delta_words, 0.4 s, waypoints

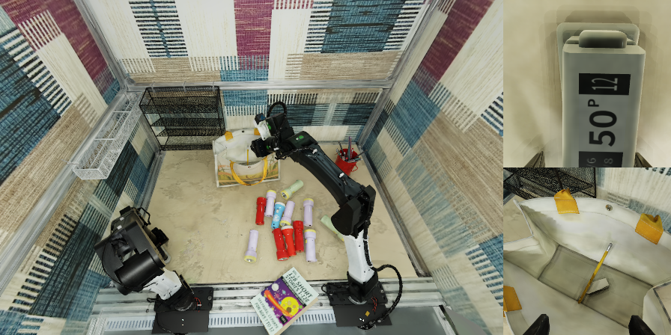R 21 603 605, -45 63 63, 84 6 54, 60. L -390 862 276, 4 100 -5, 67 1 74, 66. Camera 880, -1 78 63, 100 2 0

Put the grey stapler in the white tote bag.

R right 58 up 16 near 55 tipnear 4 ccw 1 tipright 7 open 1 L left 7 down 2 away 9 tipaway 2 cw 1 tipleft 1 open 1
